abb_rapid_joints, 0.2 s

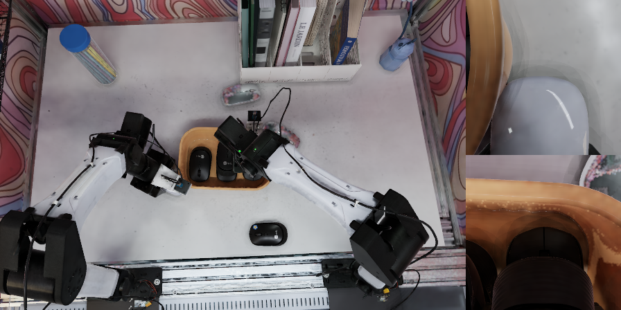R joints 46 114 83 -53 7 47, 295 -41 49, 17 -1 -98, -5 -100 1, 59. L joints -12 102 59 -51 19 107, 257 190 18, -15 -31 -94, -88 47 -2, 58. Camera 131 17 834, 22 -1 -97, -4 -100 0
T_ROB_R: MoveAbsJ [45.7,113.6,83.3,-53.1,7.1,46.9], vmax, fine, tool0;
T_ROB_R: g_MoveTo 59.3;
T_ROB_L: MoveAbsJ [-12.4,101.9,58.6,-50.8,19.2,106.7], vmax, fine, tool0;
T_ROB_L: g_MoveTo 57.6;

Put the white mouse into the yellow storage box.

T_ROB_R: MoveAbsJ [45.7,113.7,82.8,-52.5,6.5,46.5], vmax, fine, tool0;
T_ROB_R: g_MoveTo 74.3;
T_ROB_L: MoveAbsJ [-12.5,103.0,58.5,-50.1,19.1,106.6], vmax, fine, tool0;
T_ROB_L: g_MoveTo 17.7;
